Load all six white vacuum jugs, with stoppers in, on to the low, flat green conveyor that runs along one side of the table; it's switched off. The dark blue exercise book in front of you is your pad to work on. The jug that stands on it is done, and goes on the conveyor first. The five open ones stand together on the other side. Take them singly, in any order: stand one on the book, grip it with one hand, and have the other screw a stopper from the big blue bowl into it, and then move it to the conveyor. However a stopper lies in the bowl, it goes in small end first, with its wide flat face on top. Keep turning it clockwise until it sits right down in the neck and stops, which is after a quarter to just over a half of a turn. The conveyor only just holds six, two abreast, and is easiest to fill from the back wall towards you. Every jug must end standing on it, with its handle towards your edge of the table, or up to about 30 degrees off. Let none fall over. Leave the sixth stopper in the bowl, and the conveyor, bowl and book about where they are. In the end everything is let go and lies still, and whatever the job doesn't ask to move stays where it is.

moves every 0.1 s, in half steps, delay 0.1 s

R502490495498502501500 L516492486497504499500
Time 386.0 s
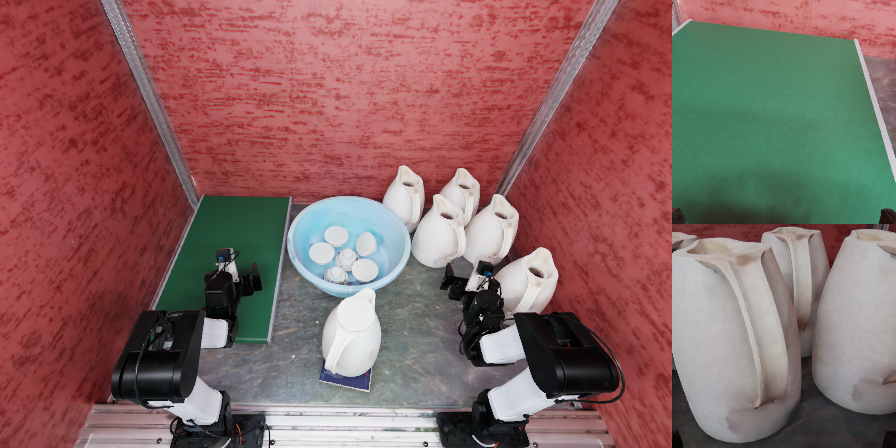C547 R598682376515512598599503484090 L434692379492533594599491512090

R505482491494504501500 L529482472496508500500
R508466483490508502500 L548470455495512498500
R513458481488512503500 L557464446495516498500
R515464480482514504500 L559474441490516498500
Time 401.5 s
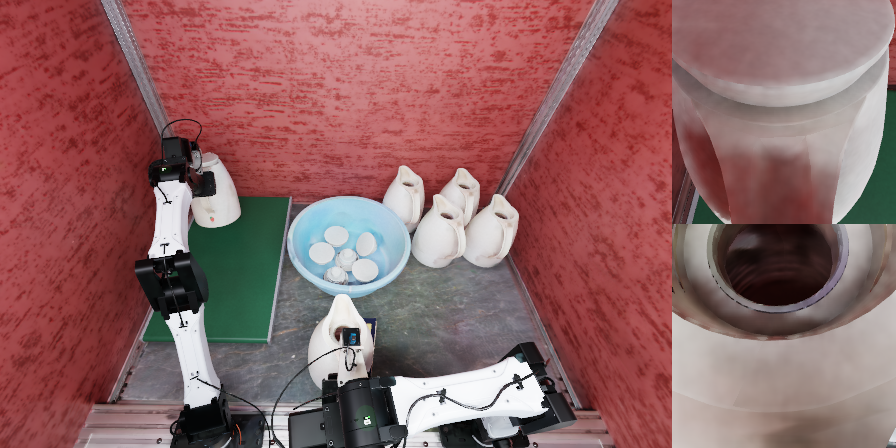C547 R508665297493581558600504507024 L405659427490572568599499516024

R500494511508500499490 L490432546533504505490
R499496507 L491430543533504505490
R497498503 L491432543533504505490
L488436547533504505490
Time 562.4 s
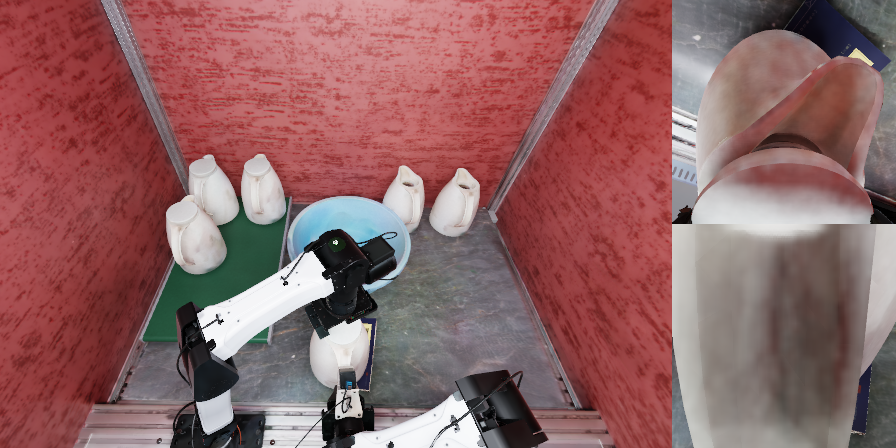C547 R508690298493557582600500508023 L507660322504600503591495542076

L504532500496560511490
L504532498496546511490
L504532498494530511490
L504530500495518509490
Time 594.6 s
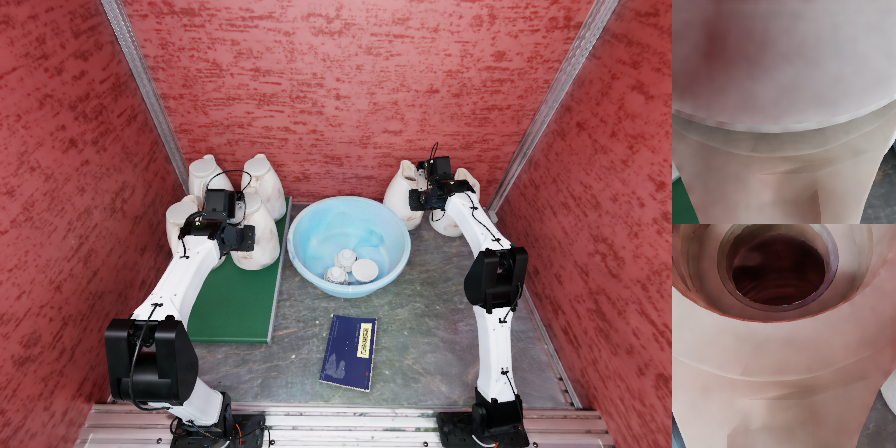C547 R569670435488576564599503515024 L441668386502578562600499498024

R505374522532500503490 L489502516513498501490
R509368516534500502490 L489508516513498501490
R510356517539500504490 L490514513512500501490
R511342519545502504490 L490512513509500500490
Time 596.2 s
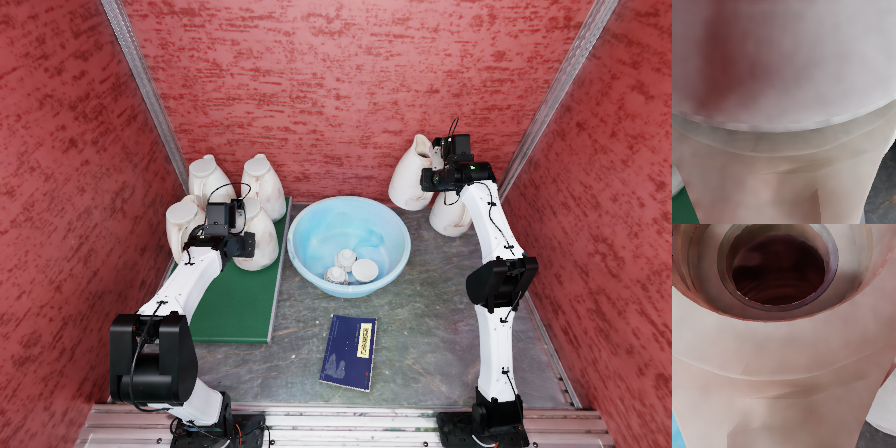C547 R572652433489570570599506510024 L439674388501574567600500498024

R499350512549498502490 L495500504
R499356512547498503490 L497500503
R499344507550500504490 L499506503
R497352503546502506490 L501512502
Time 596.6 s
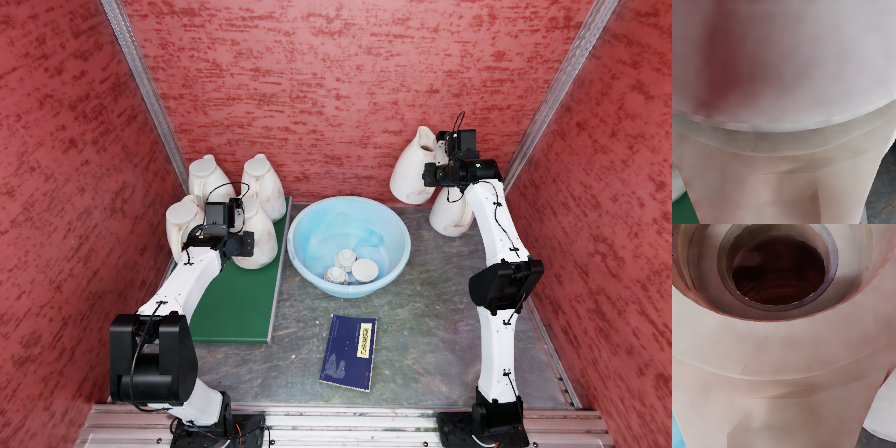C547 R572640431488563577599506511024 L439674388501573568600500499024

R491372489537504505490 L501514502
R482396475527506508490 L500514500
R477418469518508507490 L501512502
R468442457510508507490 L501510502
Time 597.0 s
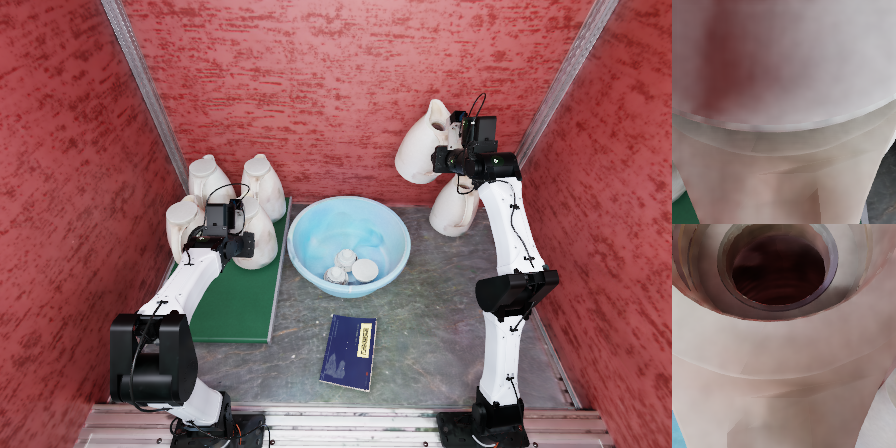C547 R573621426488551585599507510024 L439675388501573568600500499024

R456466450502506505490 L501508502
R456484450496506506490 L500508500
R459498446494506505490 L499530483487500499540
R462506449491508504490 L501550467478500499540
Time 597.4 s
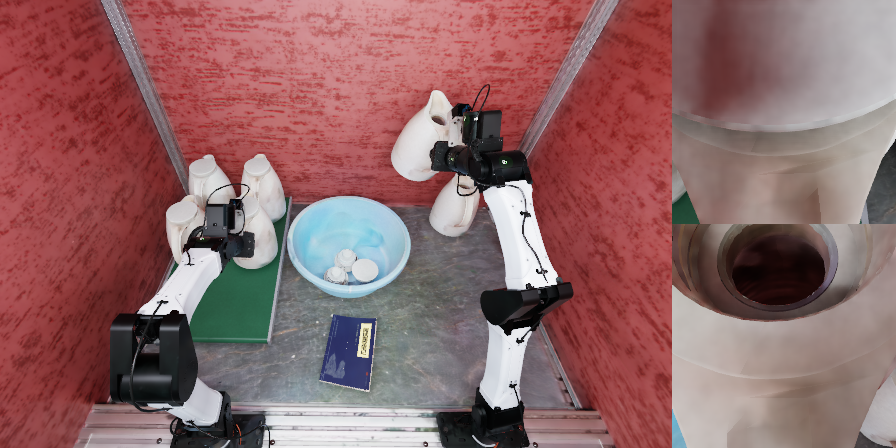C547 R565613414487551585599509510024 L439674389501573569600500499031

R467516451490510502490 L501566453469500499536
R465520450489508500490 L502570436462500499507
R465524446487508499490 L502566427461500500500
R466524447488508499490 L502560420461500500500
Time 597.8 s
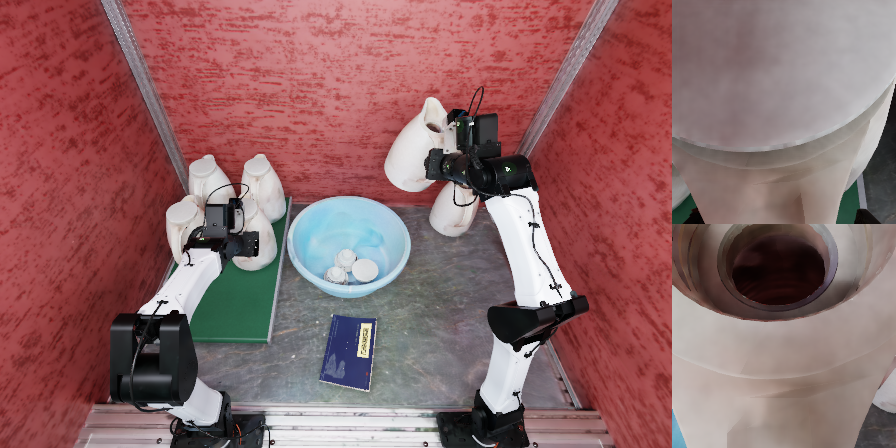C547 R559613402487556582599510509024 L439675389501573569600500499067

R469526446488508497490 L502538425467500499500
R470530443487508495490 L501520429473500499500
R474532446487508495490 L501510434476500500500
R475534443488508492490 L500500441480500500500
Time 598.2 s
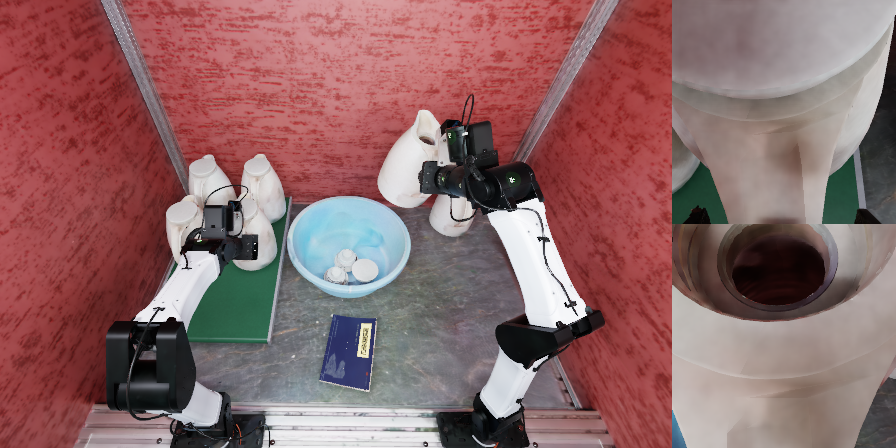C547 R553613388486561578599510509024 L439672385501573568600500499067

R477536443488508492490 L501494447485500500500
R477538443490508491490 L501486453488500499500
R477536443490506491490 L500484456489500500500
R478536442491506489490 L500486461489500500500
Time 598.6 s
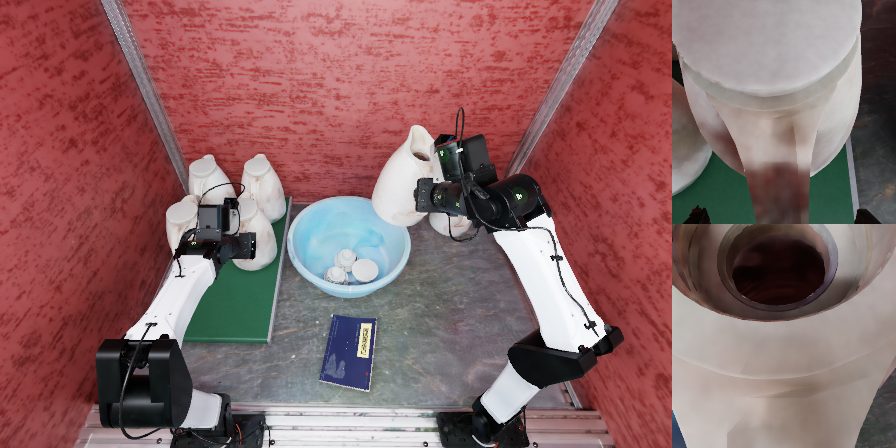C547 R549615374486565575599509511024 L438665383501569572600500499067

R480536445491506489490 L501492462487502499500
R482538445492504488490 L501506462482502499500
R481538443494504487490 L502520464480502500500
R481538443494504487490 L503530463478502499500
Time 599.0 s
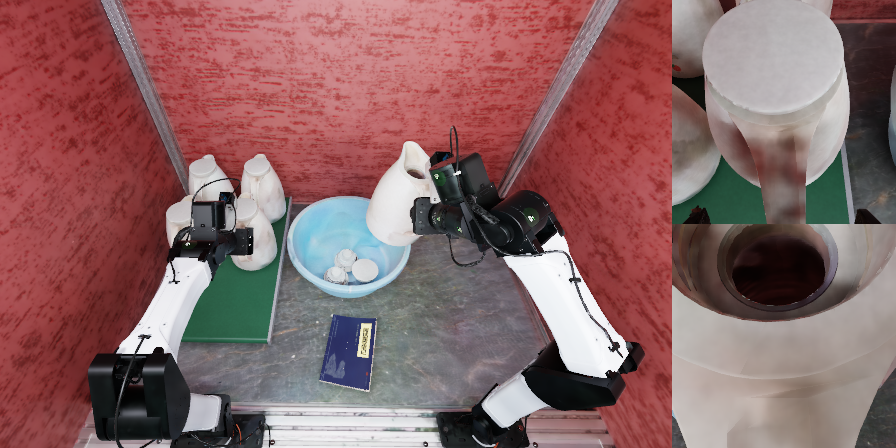C547 R545616360483567572598508515024 L438660383501566575600500499067

R479532444497502488490 L503534463476502500500
R478532446499502487490 L503534463476502500500
R479532448499502487490 L502534464476502500500
R476532447500500489490 L503530468478502501500
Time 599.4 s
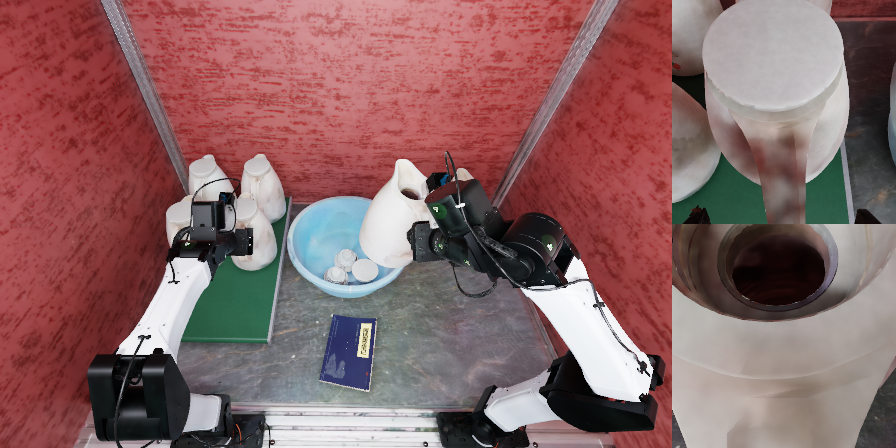C547 R541616346478568570597509522024 L438661382501568574600500499067

R476532445502498490490 L503526472482500499500
R474532446502498490490 L501522478485500500500
R472532447503498492490 L501518482489500500500
R469534450504500494490 L501512488494500501500
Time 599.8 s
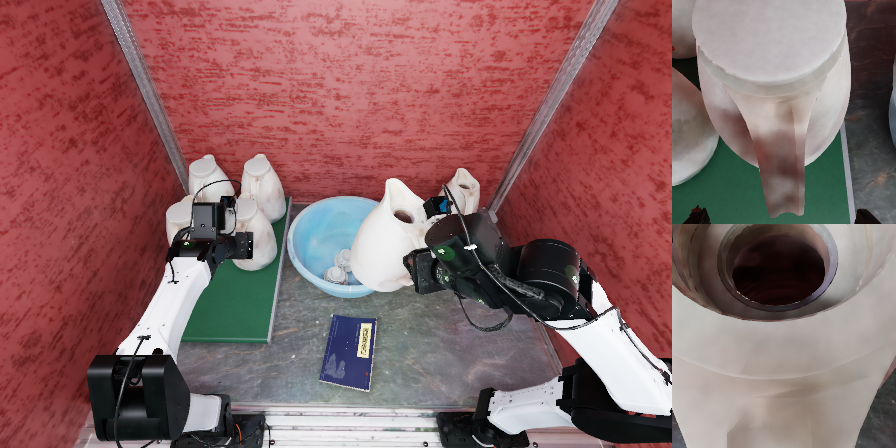C547 R536617331469568567594512532024 L438663379501572569600500499067

R467538451506502493490 L502506495
R465544452506504493490 L501504497
R464548453506506493490
R463550457506508493490
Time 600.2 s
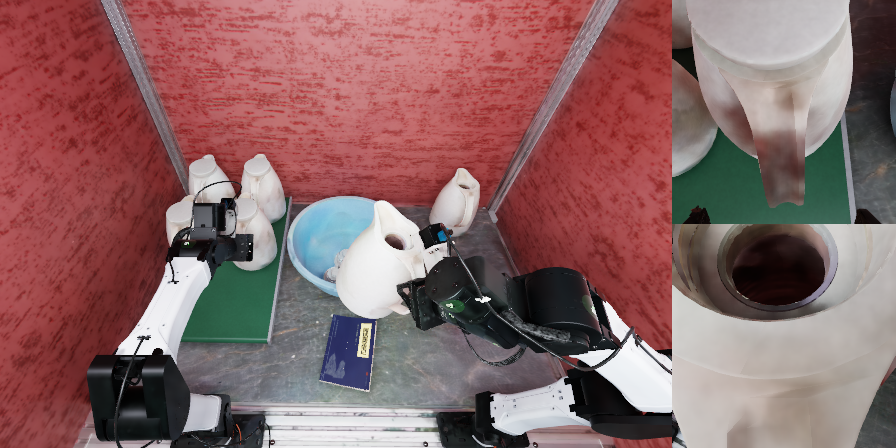C547 R532620318460567562590516541024 L438664378501573568600500499067

R463564466506514489490
R464574472509520485490
R466582478510524483490
R468592486513530479490 L500504500
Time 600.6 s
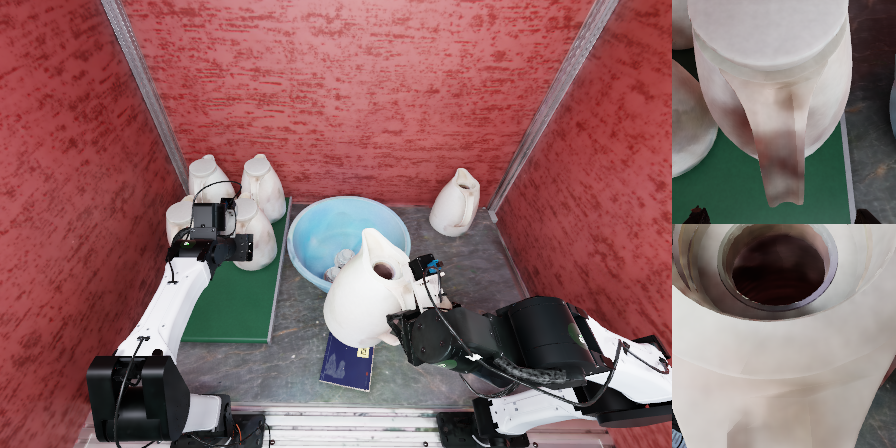C547 R527627307458570558589519541024 L438664378501573568600500499067

R466600493514532476490 L500504500
R471602498517534475490 L500504500
R475604502519536474490
R479604503520538476490
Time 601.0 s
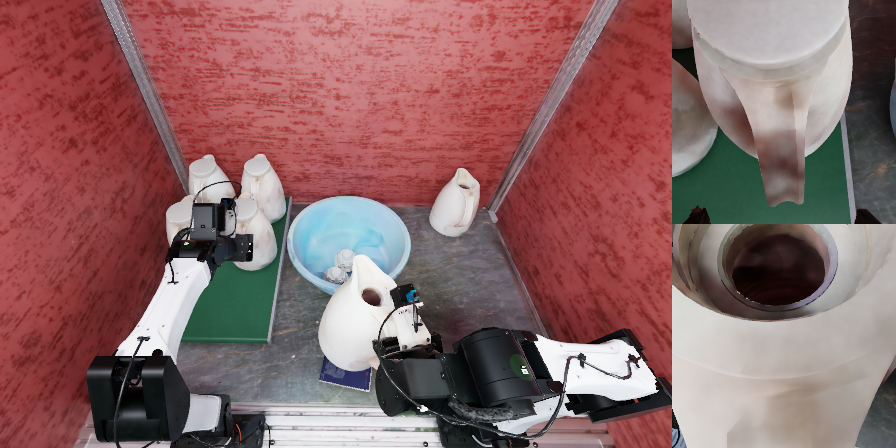C547 R522640302467574559594517531024 L438664378501573568600500499067

R485600506522536475490
R495574513523528477490
R498564516523526479490
R501558517524524481490
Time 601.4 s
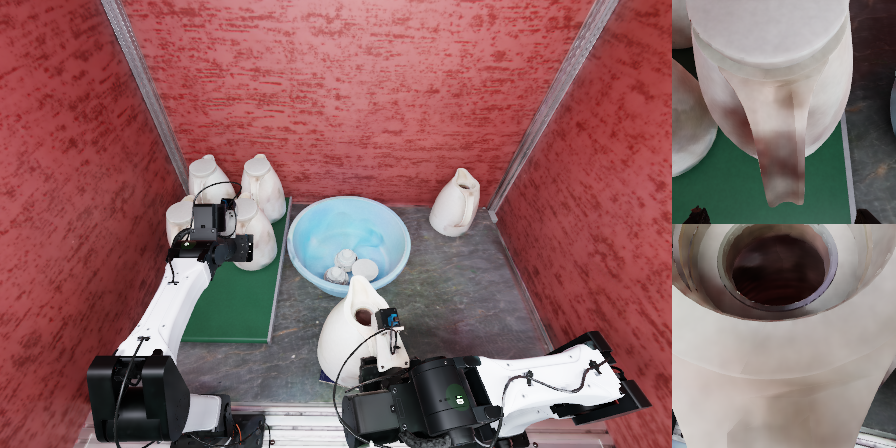C547 R519650299477577560597516517024 L438664378501573568600500499067

R503562516523522479490
R503564516524518474490
R505558517524516474490
R507550516524512474490
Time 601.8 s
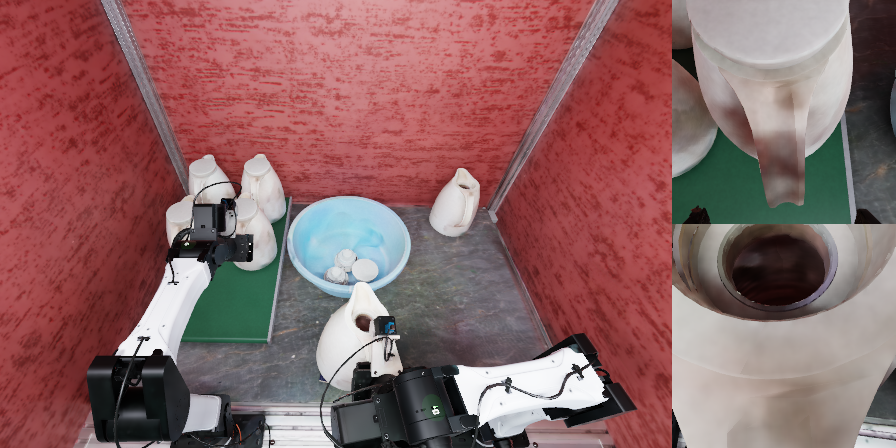C547 R517656299482577561598518507024 L438664378501573568600500498067

R512544517525508472490
R514544518524508470490
R514546518524508470490
R516548517524508470490
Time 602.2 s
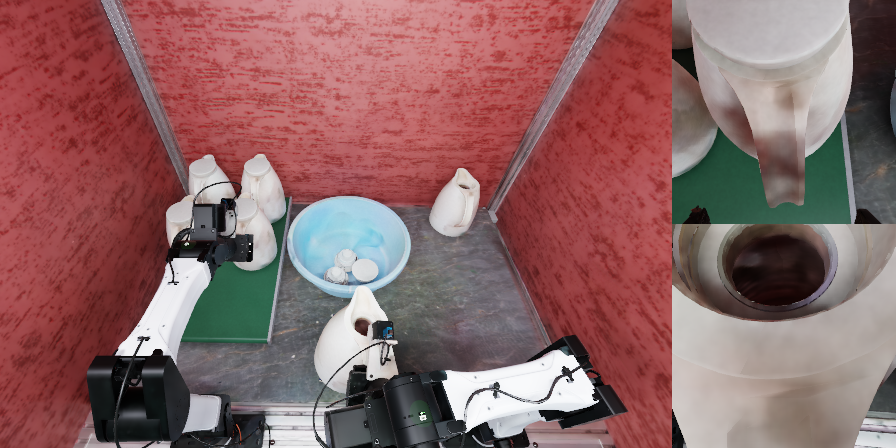C547 R516658298483578561598519502024 L438664378501573568600500498067

R515548515523506468490
R518542516523504468490
R519538518523502468490
R522534519523500468490
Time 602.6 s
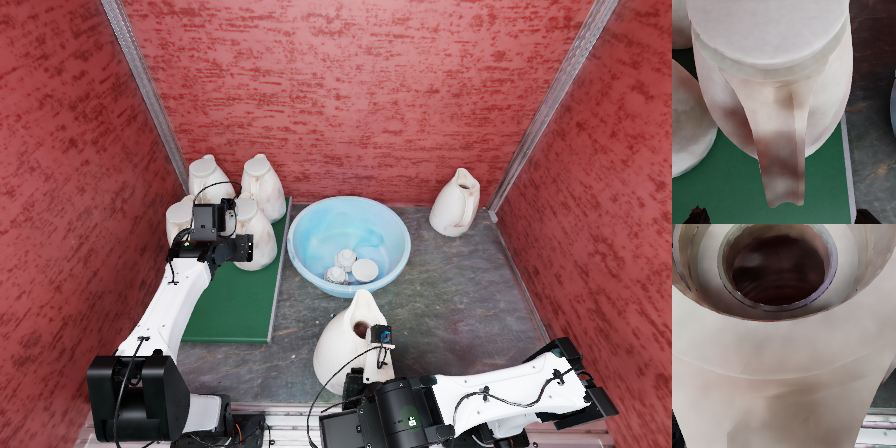C547 R515660297484578561598520499024 L438664378501573568600500498067

R524532520522500466490
R524532520524500465490
R524532520524500465490
R522526519523500468490
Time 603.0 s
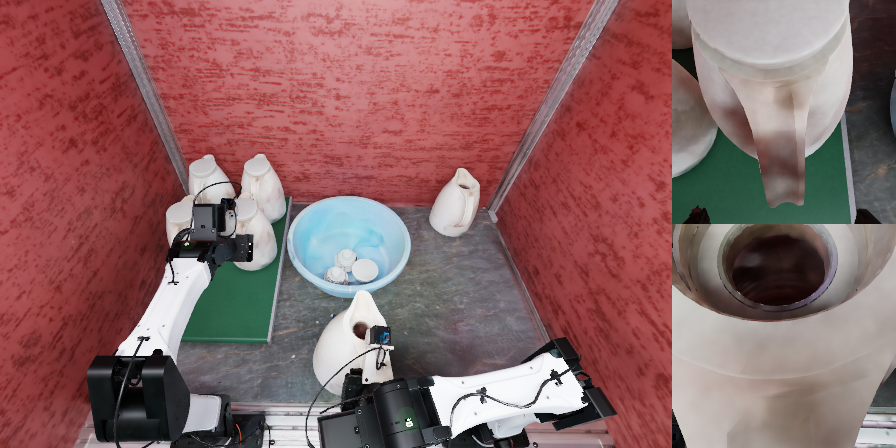C547 R515663297487578562599517499024 L438664378501573568600500498067

R521512522520498476490
R516494521518498486490
R513486518515498494490
R508488512511500495490
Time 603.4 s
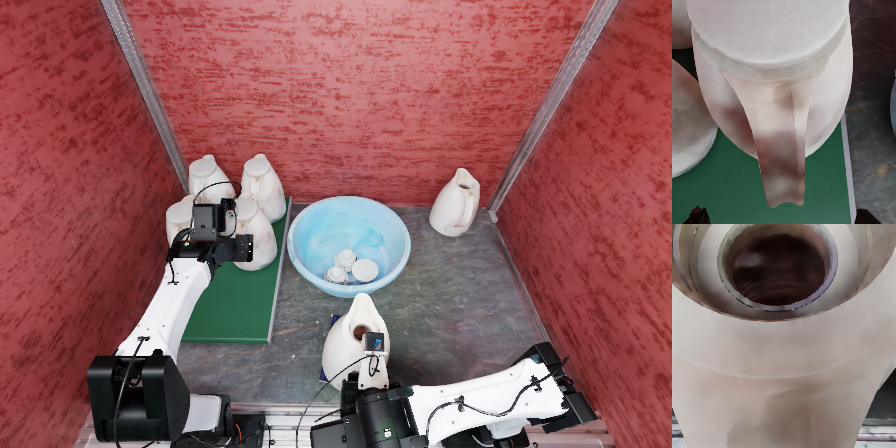C547 R517665299494574567600508500024 L438664378501573568600500498067

R505492506505500498490
R502496504
hold
hold
